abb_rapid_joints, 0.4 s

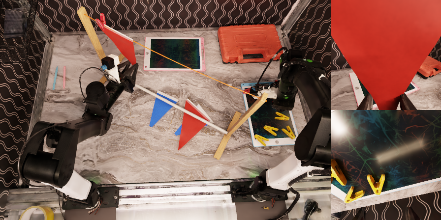R joints -12 102 77 -64 17 -81, 306 -422 87, -7 -28 -96, 93 -36 4, 46. L joints -15 100 37 63 18 -14, 437 137 191, 84 -54 0, -53 -82 24, 34. Camera -7 29 866, 37 -1 -93, -4 -100 -1
T_ROB_R: MoveAbsJ [-12.3,102.3,77.0,-64.3,16.5,-81.1], vmax, fine, tool0;
T_ROB_R: g_MoveTo 46.0;
T_ROB_L: MoveAbsJ [-14.8,99.6,37.2,63.3,18.5,-14.4], vmax, fine, tool0;
T_ROB_L: g_MoveTo 34.0;

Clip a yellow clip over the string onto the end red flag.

T_ROB_R: MoveAbsJ [-13.4,102.6,73.8,-62.9,18.8,-82.9], vmax, fine, tool0;
T_ROB_R: g_MoveTo 46.2;
T_ROB_L: g_MoveTo 27.8;
